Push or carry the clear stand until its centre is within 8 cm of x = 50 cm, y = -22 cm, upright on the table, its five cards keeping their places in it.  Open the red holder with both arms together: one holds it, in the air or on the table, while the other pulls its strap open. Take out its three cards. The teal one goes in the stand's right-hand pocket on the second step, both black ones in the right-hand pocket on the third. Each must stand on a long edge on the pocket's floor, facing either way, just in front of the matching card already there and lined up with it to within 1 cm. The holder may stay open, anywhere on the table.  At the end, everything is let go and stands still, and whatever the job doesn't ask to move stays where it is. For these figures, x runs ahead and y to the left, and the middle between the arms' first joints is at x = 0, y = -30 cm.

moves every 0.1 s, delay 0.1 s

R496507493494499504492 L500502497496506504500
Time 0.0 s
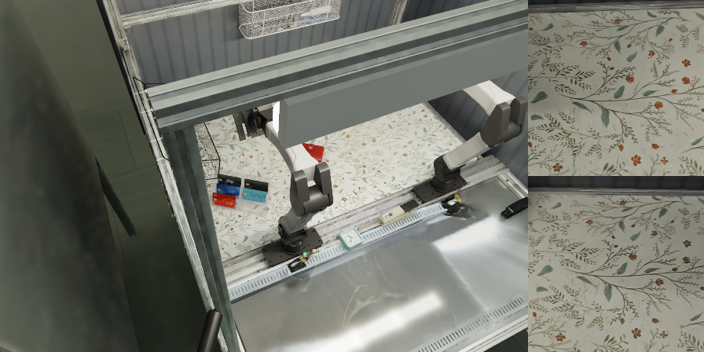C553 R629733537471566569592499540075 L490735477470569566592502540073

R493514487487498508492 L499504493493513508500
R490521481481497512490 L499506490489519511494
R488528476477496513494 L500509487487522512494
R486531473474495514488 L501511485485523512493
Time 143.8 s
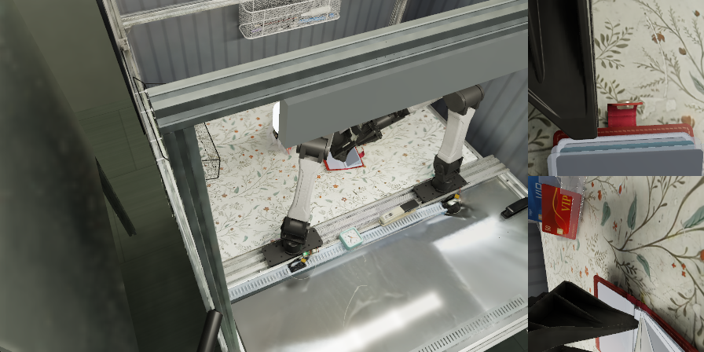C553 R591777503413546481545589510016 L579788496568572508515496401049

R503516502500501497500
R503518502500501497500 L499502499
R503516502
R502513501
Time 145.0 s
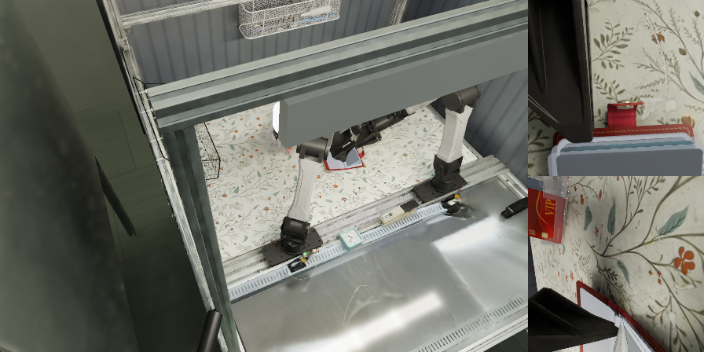C553 R591781503414549482548587510016 L579788496569572508515496401049

R501501499 L499502499
L499502499
L499502499
L499502499
L499502499
R499496499 L499502499
R498493498499501501500 L499502499
R497489498 L499502499
R496486497 L499502499
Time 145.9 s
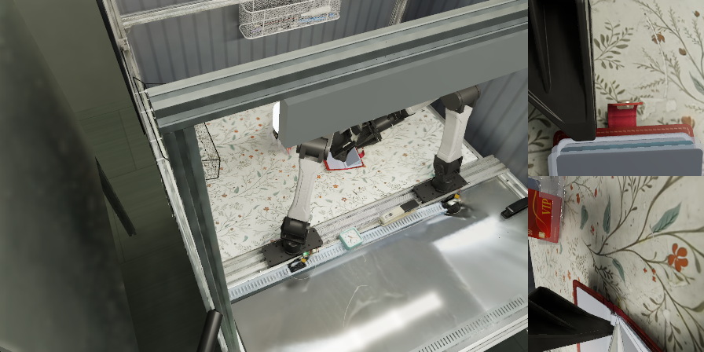C553 R592782503415549482548587510016 L579788496569572508515496401049

R496486498 L499502499
R497487499 L499502499
R498490499 L499502499
R498492498 L499502499
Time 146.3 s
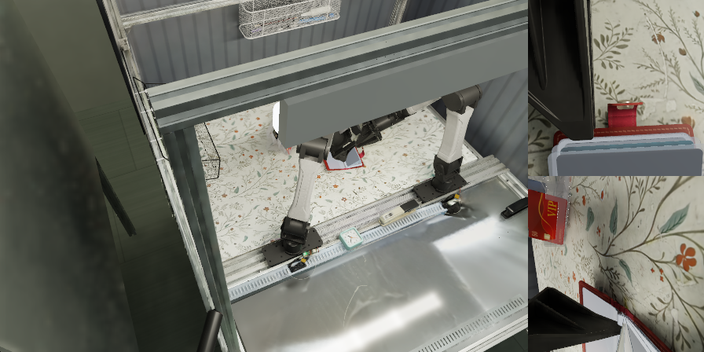C553 R591780503414548483548587509016 L579788496569572508515496401049

R498492498 L499502499
R498492499 L499502499
R498493498 L499501499
R498496498 L499501499
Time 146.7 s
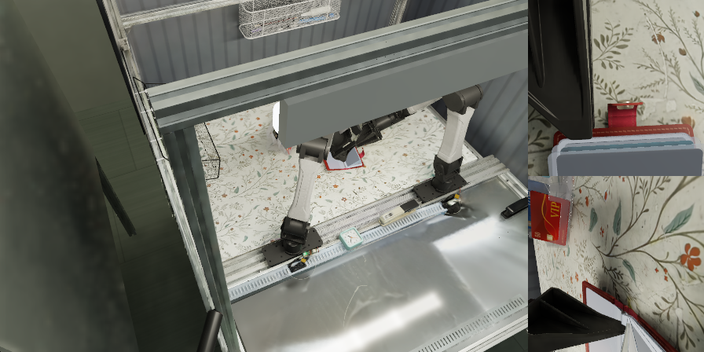C553 R591779503414548484547588509016 L579788496569572508515496401049

R499498499 L499502499
L499501499
L499502499
L499502499
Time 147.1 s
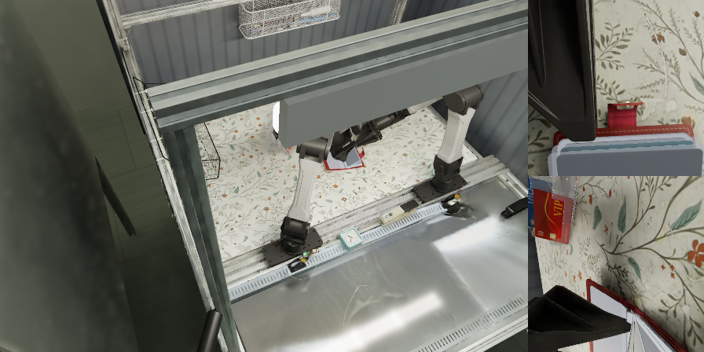C553 R591778503414548483547588508016 L579788496569572508515496401049

L499502499
L499502499
L499502499
R497501500 L499501499
R494503500 L499502499
R492504499 L499502499
R491506500 L499501499
R491508500 L499502499
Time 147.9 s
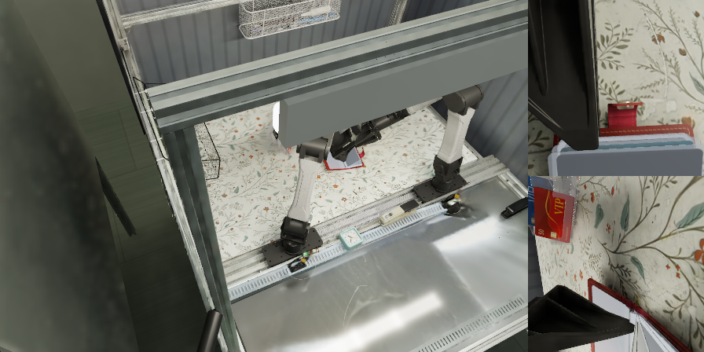C553 R589778502414548483547588509016 L579788496569572508515496401049

R492510500 L499502499
R493512500498501500495 L499502499
R493514499498501500495 L499502499
R491516499 L499501499
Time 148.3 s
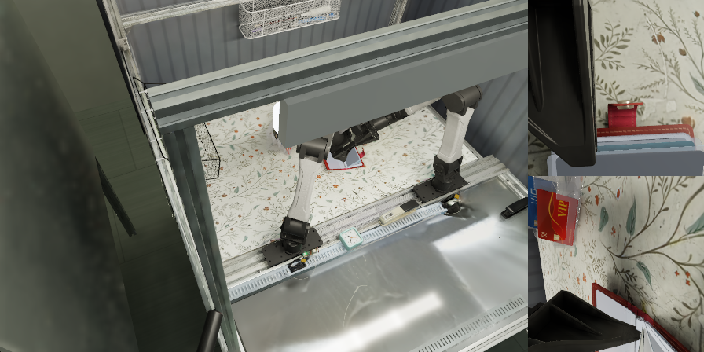C553 R588778502413547483546588508011 L579788496569572508515496401049

R491518498 L499502499
R493520498502500497500 L499502499
R495522499503501495500 L499501499
R497524499503501494500 L499501499
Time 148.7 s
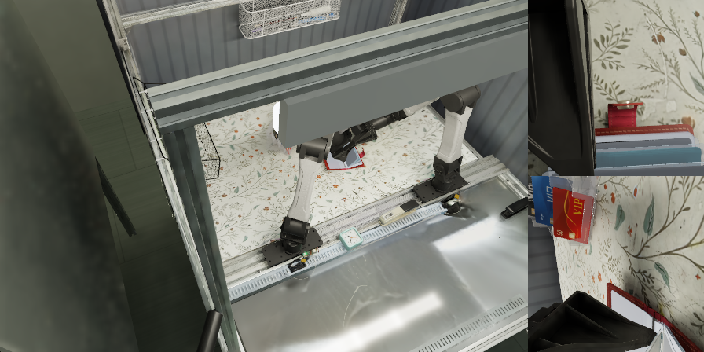C553 R586776502411542480541591507011 L579788496569572508515496401049

R499525500502502493500 L499502499
R499525500502502493500 L499501499
R500525500502502493500 L499502499
R500525500502502493500 L499501499
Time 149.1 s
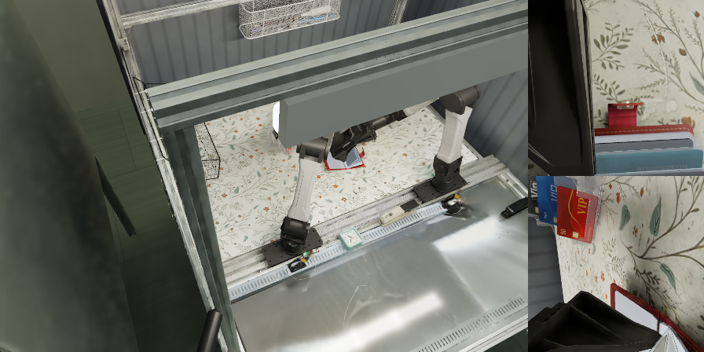C553 R585776502411541480540591507011 L579788496569572508515496401049

R500526500502502492500 L499502499
R500526500502502493500 L499501499
R500526500502502493500 L499502499
R500526500502502492500 L499502499
R501526500502503492500 L499501499
R501526500502503492500 L499502499
R501526500501503492500 L499501499
R501526500501502492500 L499502499
R500500500500500500500 L499502499
L499501499
L499502499
R500502500 L499502499
R500502501 L499502499
R506502502501501498500 L499502499
R512501503501502497500 L499501499
R512501503501502497500 L499501499
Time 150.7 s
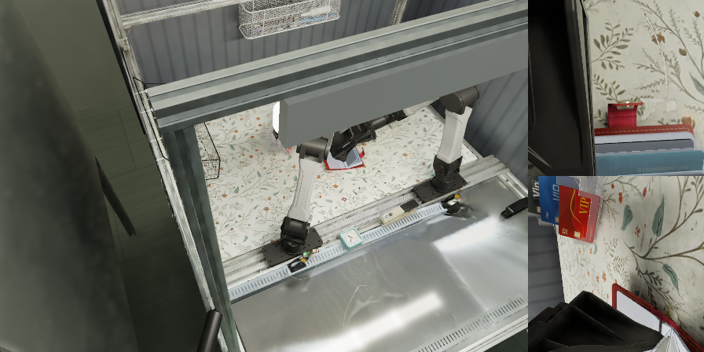C553 R585776502411541480541591508011 L579788496569572508515496401049

R514501503502501497508 L499502499
R514503502502501497508 L499502499
R514504502502500496500 L499502499
R511503501501500497500 L499501499
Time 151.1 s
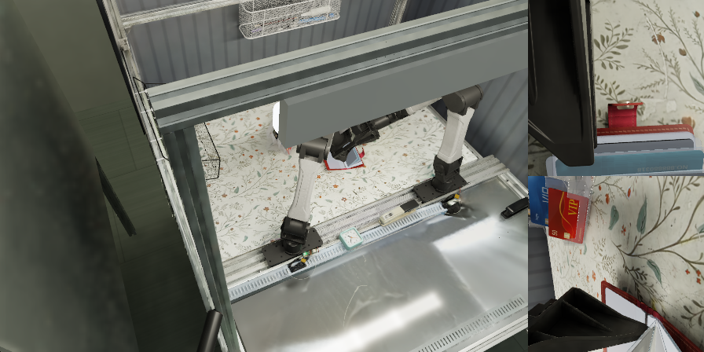C553 R589776502413545482544589508019 L579788496569572508515496401049

R508504501 L499502499
R505505502502500499500 L499502499
R503506503 L499502499
R503506503502500499500 L499502499
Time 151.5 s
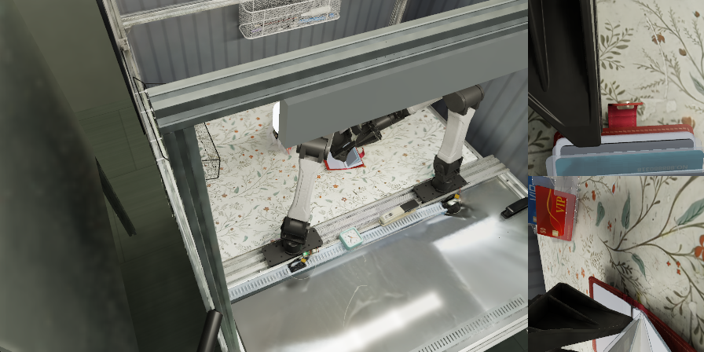C553 R591778502414548482547588508018 L579788496569572508515496401049

R502505502 L499501499
R502505502 L499501499
R502504502 L499502499
R502503501 L499502499
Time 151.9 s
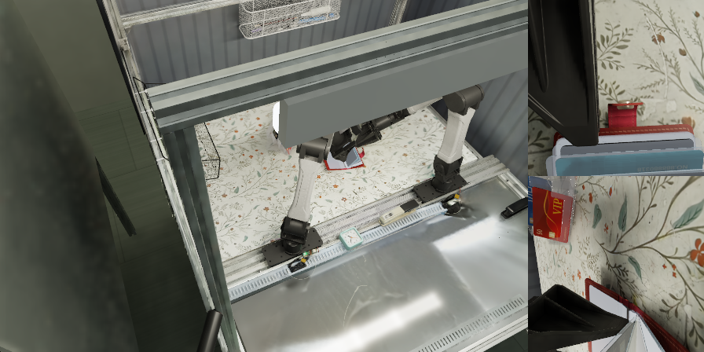C553 R591778502414549483548587509018 L579788496569572508515496401049

R502503501 L499502499
R502503501 L499502499
R501503501 L499502499
R501502500 L499502499
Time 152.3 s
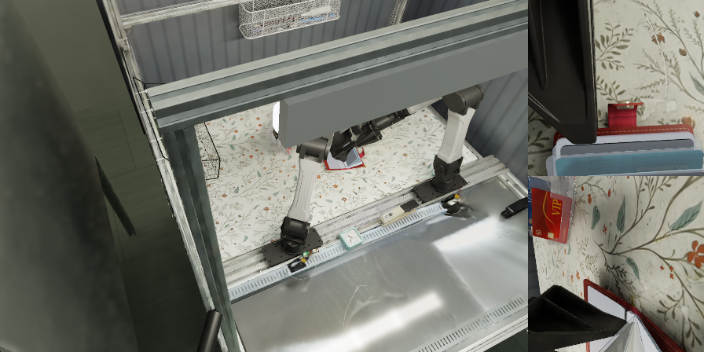C553 R591779503414549483548587510018 L579788496569572508515496401049

L499502499
L499502499
L499501499
L499502499
L499502499
L499502499
L499502499
L499502499
L499502499
R497493499499500501505 L499502499
R496487498499500501505 L499502499
